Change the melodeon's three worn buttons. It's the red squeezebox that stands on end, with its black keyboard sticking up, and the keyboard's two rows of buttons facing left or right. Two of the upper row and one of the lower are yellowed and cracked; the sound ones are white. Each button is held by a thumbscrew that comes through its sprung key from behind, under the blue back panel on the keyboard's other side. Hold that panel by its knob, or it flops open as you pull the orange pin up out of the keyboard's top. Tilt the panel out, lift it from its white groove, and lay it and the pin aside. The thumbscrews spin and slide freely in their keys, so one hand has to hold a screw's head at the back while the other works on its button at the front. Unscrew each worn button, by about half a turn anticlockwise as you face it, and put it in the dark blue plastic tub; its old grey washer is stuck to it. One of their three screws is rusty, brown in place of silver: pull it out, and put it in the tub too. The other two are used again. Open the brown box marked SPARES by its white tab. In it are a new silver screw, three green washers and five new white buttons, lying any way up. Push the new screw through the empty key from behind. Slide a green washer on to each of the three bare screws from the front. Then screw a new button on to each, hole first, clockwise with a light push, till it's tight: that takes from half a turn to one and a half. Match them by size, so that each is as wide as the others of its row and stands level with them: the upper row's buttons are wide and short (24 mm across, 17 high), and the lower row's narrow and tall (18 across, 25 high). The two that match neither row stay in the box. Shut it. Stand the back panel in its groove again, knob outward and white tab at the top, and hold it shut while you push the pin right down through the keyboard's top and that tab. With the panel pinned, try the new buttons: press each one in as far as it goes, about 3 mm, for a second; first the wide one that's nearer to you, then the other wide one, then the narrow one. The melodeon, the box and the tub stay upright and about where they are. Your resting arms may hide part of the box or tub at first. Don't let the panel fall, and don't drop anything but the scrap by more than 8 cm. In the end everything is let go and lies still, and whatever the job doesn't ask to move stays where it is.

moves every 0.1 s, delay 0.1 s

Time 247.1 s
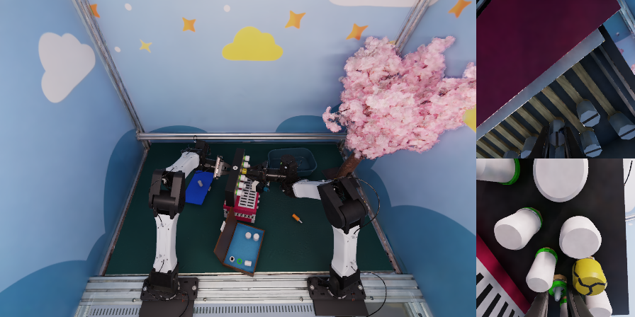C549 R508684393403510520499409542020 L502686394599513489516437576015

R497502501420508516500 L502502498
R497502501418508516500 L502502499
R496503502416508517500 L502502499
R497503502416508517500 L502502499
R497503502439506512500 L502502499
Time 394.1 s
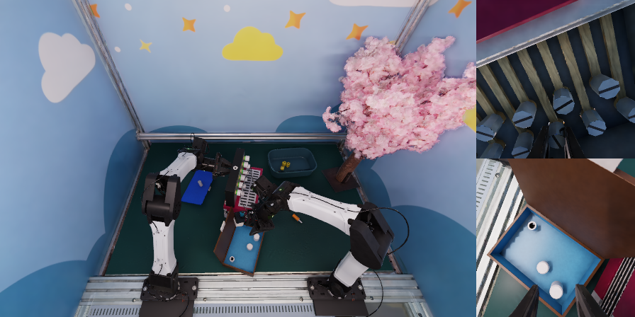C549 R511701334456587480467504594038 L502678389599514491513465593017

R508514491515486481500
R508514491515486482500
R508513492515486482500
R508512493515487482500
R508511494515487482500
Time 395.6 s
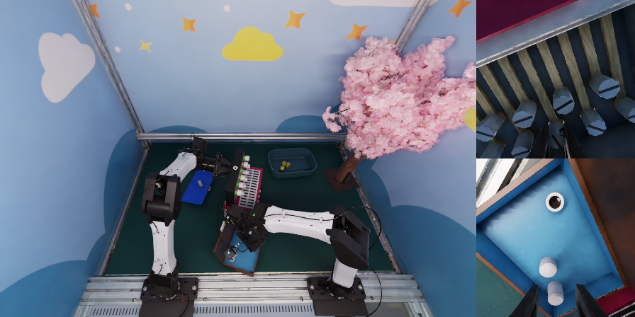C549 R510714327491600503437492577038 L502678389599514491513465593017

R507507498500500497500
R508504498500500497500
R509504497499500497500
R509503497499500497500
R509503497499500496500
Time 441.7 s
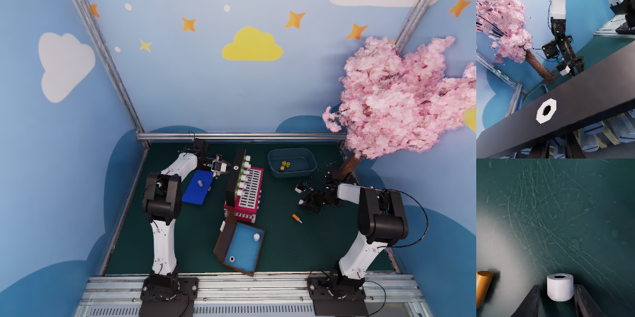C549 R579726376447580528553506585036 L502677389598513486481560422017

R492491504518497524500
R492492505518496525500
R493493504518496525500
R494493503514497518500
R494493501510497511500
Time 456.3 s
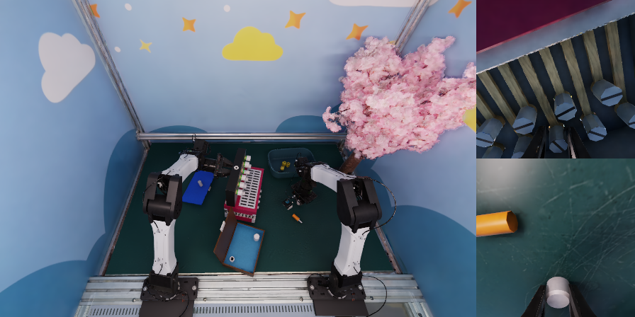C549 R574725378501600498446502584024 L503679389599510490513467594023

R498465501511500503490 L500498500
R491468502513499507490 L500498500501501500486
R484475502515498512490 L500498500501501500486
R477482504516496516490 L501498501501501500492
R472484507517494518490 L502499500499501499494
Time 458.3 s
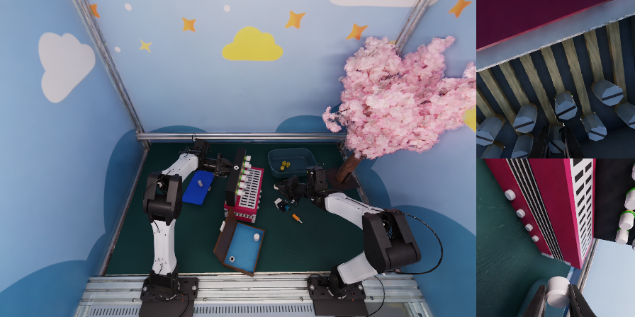C549 R543694382430552549460414532024 L503678389599511489514469594016

R468471507526483515490 L502499500
R468472506526482514490 L503499500
R470471505526482514490 L503499500
R470469504526482513490 L503499500
R470466503527482513490 L503499500
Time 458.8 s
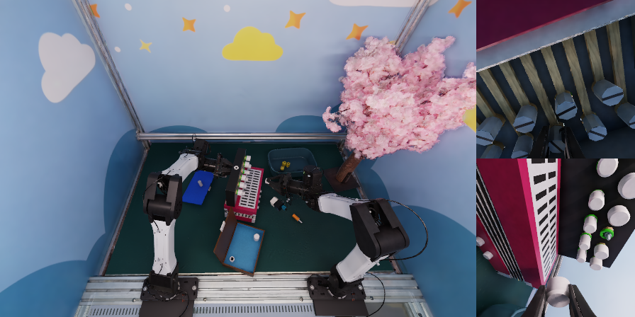C549 R532688384414528543470405504024 L503678389599511489514469594016

R470463504528482512490 L502499500
R471461505528483512490 L502499500
R480467504522487509490 L502499500
R482472502519490508490 L502499500
R483477502516491506490 L502499500
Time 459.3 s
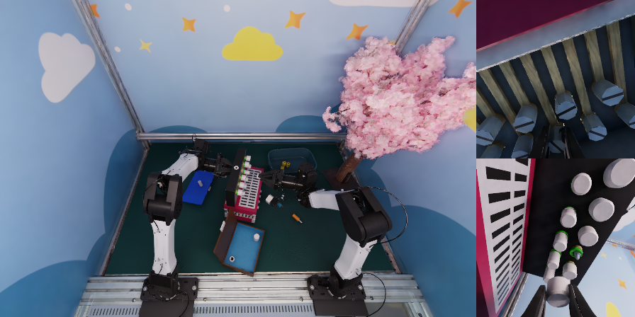C549 R523680385405508529484404475024 L503678389599511489513469594016

R485483502513493505490 L502499500
R486487503510496504490 L502499500
R488491504507498503490 L502499500
R487492505506499502490 L502499500
R488492506505500502490 L502499500
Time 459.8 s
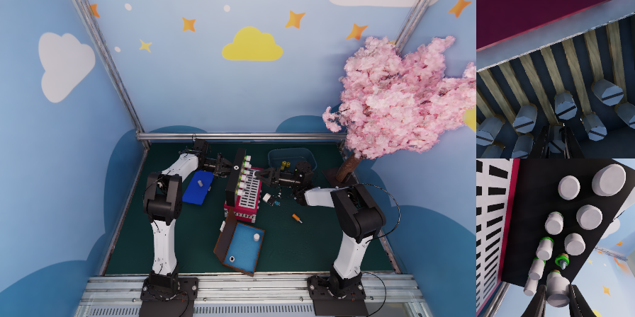C549 R518677385403504523489406467024 L503678389599511489514468594016

R489494507504501502490 L502499500
R490495507504501502490 L502499500
R490497509503502502490 L502499500
R493496509503502502490 L502499500
R495495508504502502490 L502499500
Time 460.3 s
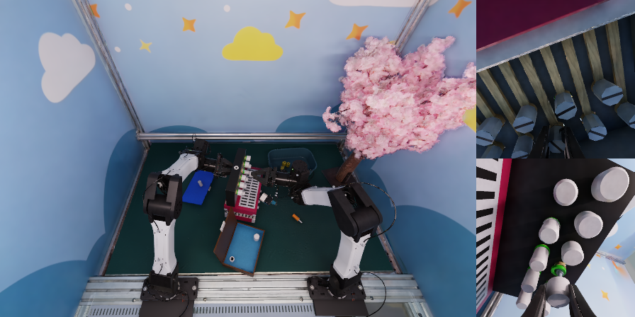C549 R515677385402503522490406467024 L503678389599511489514468594016

R497495508504502502490 L502499500
R497495507504502502490 L502499500
R497495507504502502490 L502499500
R497495507504502502490 L502499500
R498495506503502501490 L502499500
R499496504502502501490 L502499500
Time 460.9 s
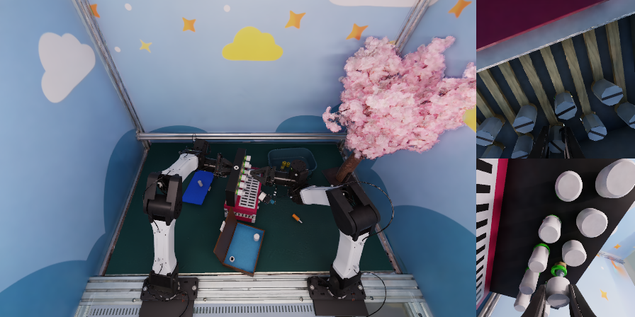C549 R514677386403502523490407465024 L503678389599511489514468594016

R500497502 L502499500
L502499500
L502499500
L502499500
L502499500
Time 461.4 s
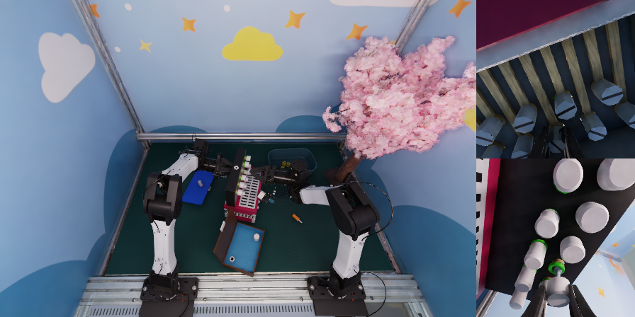C549 R514676387403501524490407464024 L503678389599511489514468594016

R499501500 L502499500
R499501500500499500490 L502499500
R497501500501499500490 L502499500
R496502501502499501490 L502499500
R496501500 L502499500
R496500500503499501490 L502499500
R498498500 L502499500
R499497501 L502499500
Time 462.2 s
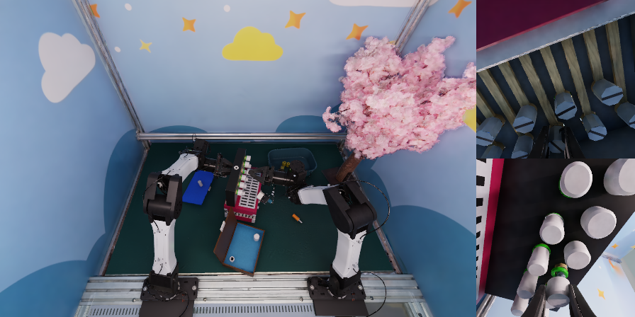C549 R513677387403500523491408463024 L503678389599511489514468594016

R500498501 L502499500
L502499500
L502499500
L502499500
L502499500
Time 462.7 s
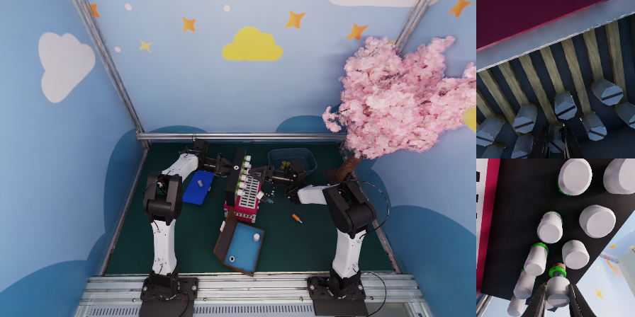C549 R512676387403499523492408461024 L503678389599511489514468594016

L502499500
R499500500 L502499500
R498500500 L502499500
R496500501 L502499500
R495500501 L502499500
R494500501 L502499500
R493500501 L502499500
R492501501 L502499500
R492502502 L502499500
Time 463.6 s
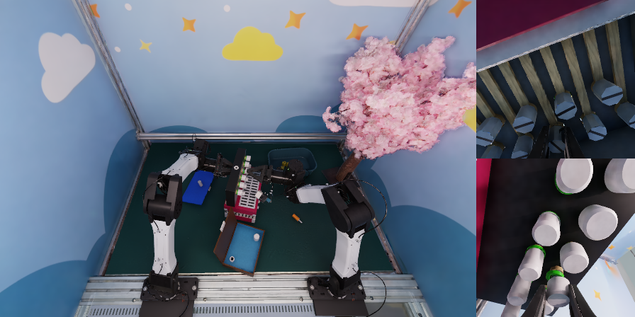C549 R511675387402499522492409460024 L503678389599511489514468594016

R494502502 L502499500
R496502502 L502499500
R496502502477500504490 L502499500
R497501501454499509490 L502499500
R497501501436499513490 L502499500
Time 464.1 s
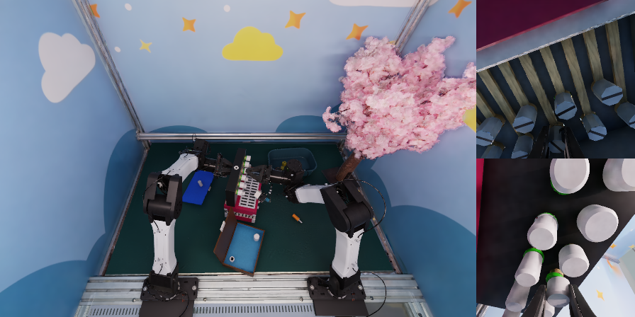C549 R510676388402499522495404473024 L503678389599511489514468594016

R498501500426499515490 L502499500
R498501500421498516490 L502499500
R498501501419498517490 L502499500
R498501501417498517490 L502499500
R498501501417498517490 L502499500
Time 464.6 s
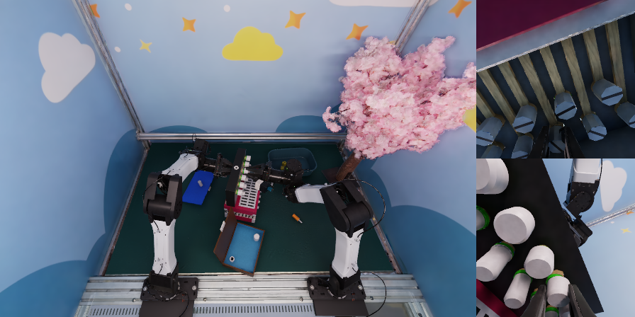C549 R510676389402498522514419557024 L503678389599511489514468594016

R498501501417498517490 L502499500
R498501501416498517490 L502499500
R498501501416498517490 L502499500
R498502501416498517490 L502499500
R497502501417498518490 L502499500
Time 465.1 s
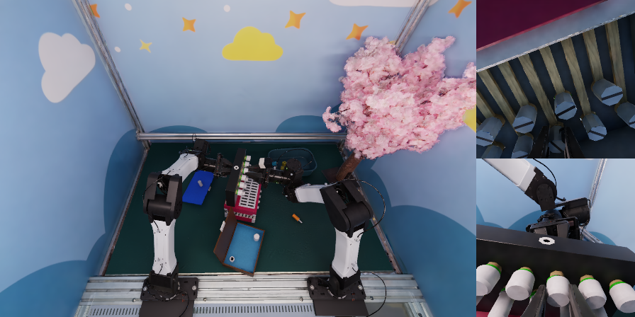C549 R510678390402498522522505597024 L503678389599511489514468594016

R497502501417498518490 L502499500
R497502500417497518490 L502499500
R497501500418497518490 L502499500
R497501500418498518490 L502499500
R497501500419498518490 L502499500
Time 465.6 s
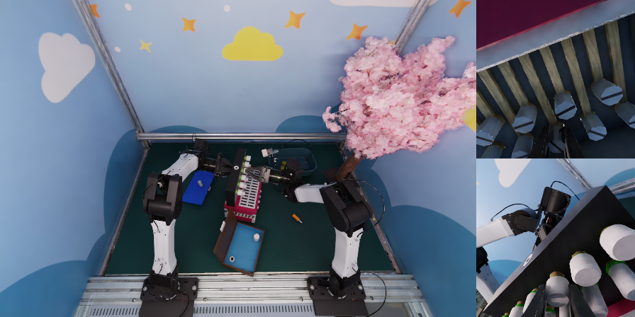C549 R510680389403498522511582556024 L503678389599511489514468594016

R497501499419497518490 L502499500
R497501499419498518490 L502499500
R497501499442498513490 L502499500
R497500499464499508490 L502499500
R497500499482500504490 L502499500
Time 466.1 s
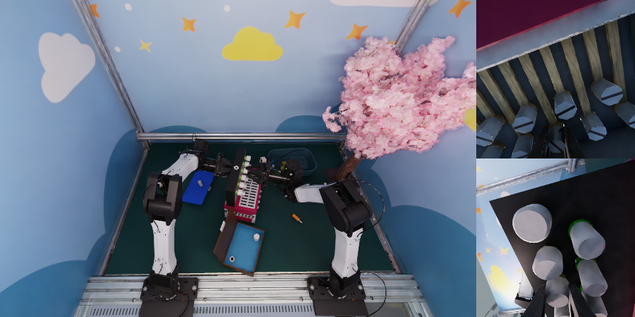C549 R509680388403498523492596473024 L503678389599511489514468594016

R497500499491500502490 L502499500
R500500500500500500490 L502499500
R500500500500500500490 L502499500
L502499500
L502499500
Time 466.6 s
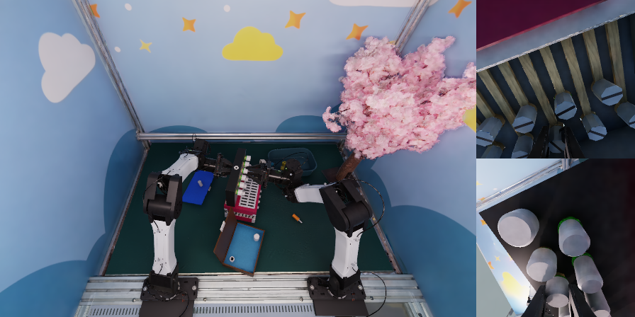C549 R509680387403498523490592463024 L503678389599511489514468594016

L502499500
L502499500
L502499500
L502499500
L502499500
L502499500
L502499500
L502499500
L502499500523503497506
L502499500545506494500
L502499500562507492500
L502499500570508490500
L502499499574509490500
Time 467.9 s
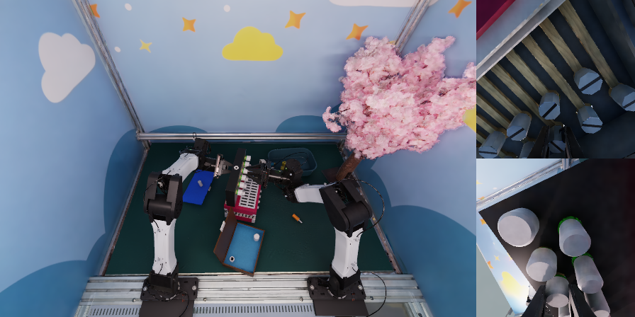C549 R509680387403498523490592463024 L503678390599510489515427567016

L502499499577509490500
L502499498578509490500
L502500498579509490500
L501500498579509490500
L501501498579508490500
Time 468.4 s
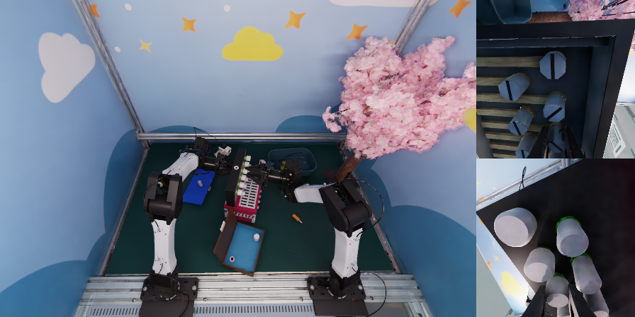C549 R509680387403499523490593464024 L503677390599508486505402479016

L501501498580508490500
L501501498582508490500
L500500500500500500500
L500500500500500500500
L500500500493499502500
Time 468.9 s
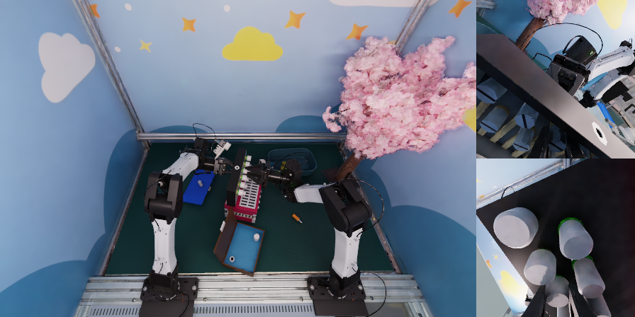C549 R509680387403498523490593464024 L503676390599505484493425434016

hold
hold
L500500500516501499504
L500500500532502496500
L500500500530502497500
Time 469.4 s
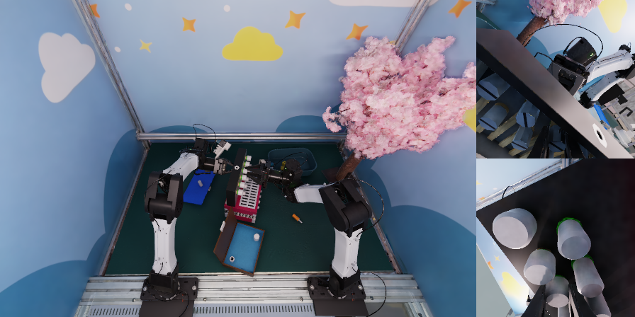C549 R509680387403498523490592463024 L503677390599505484492429430016

L500500500522500499500
L500500500513500501500
L500500500508499502500
L500500500507499502500
L500500500505499503500
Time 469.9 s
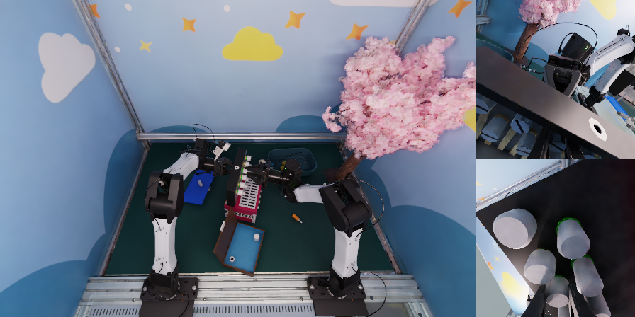C549 R509680387403499523490592463024 L503676389598504483488443419016

L500500500504499503500
L500500500504499503500
L500500500503499503500
L500500500502499503500
L500500500501499503500
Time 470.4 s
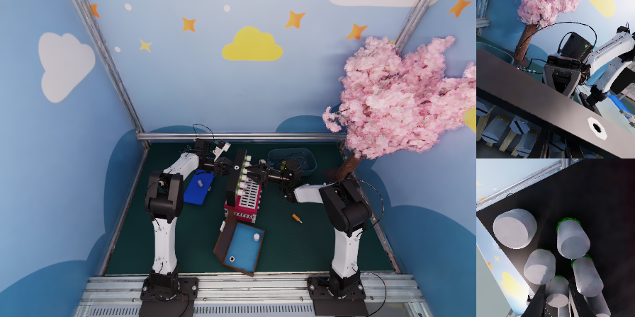C549 R509680387403499523490592463024 L503676389598504483487446417016

L500500500501499503500
L500500500520500500500
L500500500539501497500
L500501500555502494500
L500501500565503492500
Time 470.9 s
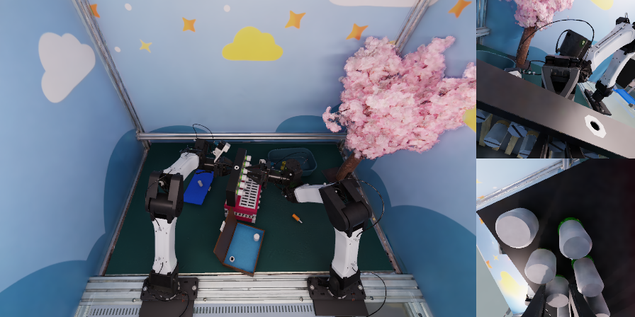C549 R509680388403498523490593465024 L504676389598505483486460409016

L500500500500500500500
R499500500497500501490 L500500500500500500500
R499500500497500501490 L500500500494500500500
hold
hold
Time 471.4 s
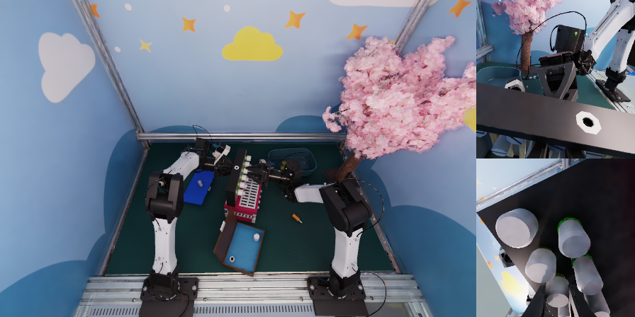C549 R509680387403498523490592463024 L504676389598507483484480403016

L500500500511501496490
L500500500524502494490
L500500500524502494490
L500500500520502495490
L500500500515501496490
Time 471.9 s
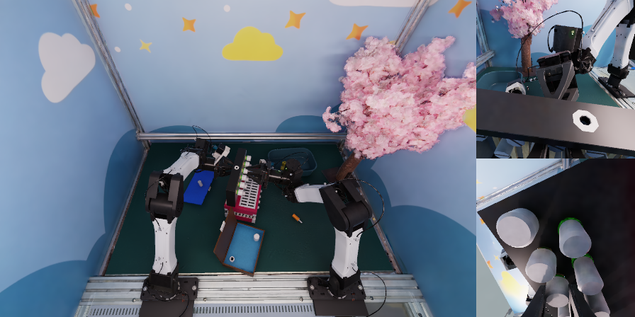C549 R509680387403498523490593464024 L504676389598507482483491402016

L500500501511501496490
L500500501509501497490
L500500501508501497490
L500500501507501497490
L500500501505501498490
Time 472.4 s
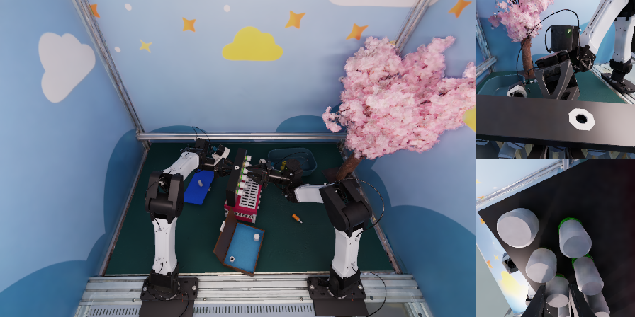C549 R509680388403498523490593464024 L504676389598507482483498402016

L500500501503500498490
hold
hold
hold
hold
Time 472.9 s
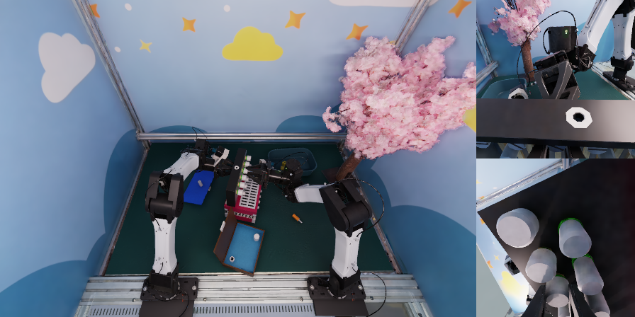C549 R509680387403498523490593464024 L504676389598505482482503402016

hold
hold
L500500501497500501490
R500500500501500500514 L500500501497500501514
R500500500501500500509 L500500501497500502511
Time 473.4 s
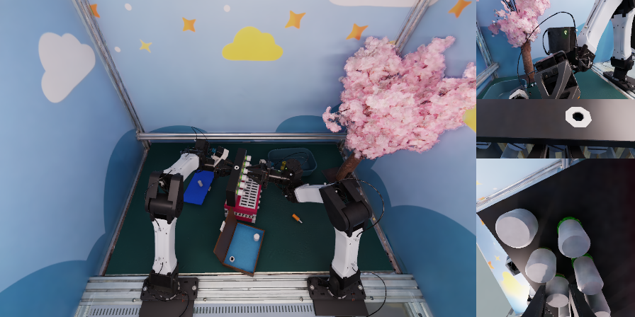C549 R509680387403498523490592462024 L504676389598505482482505402018

R500500500502500499507 L500500501496499502508
R501501501503501499500 L497502501492499502500
R503502502503501498500 L497501500491499501500
R503502502503501498500 L497501500492499501500
R502502501 L497501500493499501500
